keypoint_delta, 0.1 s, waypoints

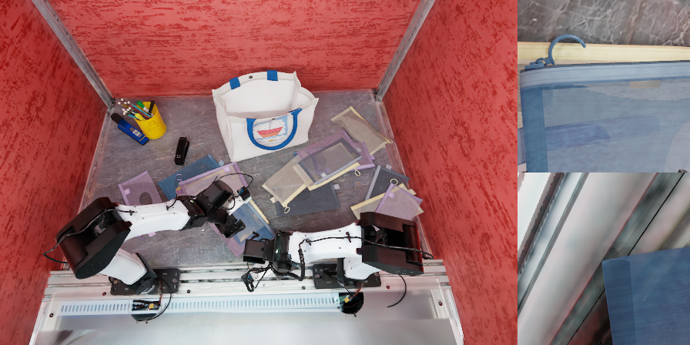R 45 921 169, -6 99 10, -54 -12 83, 2. L -85 906 307, 45 87 19, 57 -12 -81, 85. Camera 934, -1 88 47, 100 1 0

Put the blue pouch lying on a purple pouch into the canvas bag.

R501504501499501497494499505 L490470502542438496578482456
